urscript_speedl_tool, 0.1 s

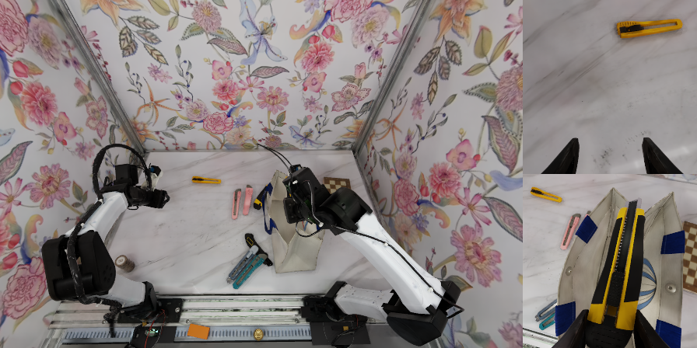R 101 581 366, -15 79 60, 97 0 24, 43. L -399 746 504, 14 83 53, 97 -1 -23, 60. Camera 873, 0 77 64, 100 0 0

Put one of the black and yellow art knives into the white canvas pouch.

speedl(in_tool([-0.035, -0.005, 0.240, 0.10, -1.40, 0.06]), a=5) # right
rq_move(255) # right
speedl(in_tool([0.000, 0.000, 0.000, 0.00, 0.00, 0.00]), a=5) # left
rq_move(96) # left
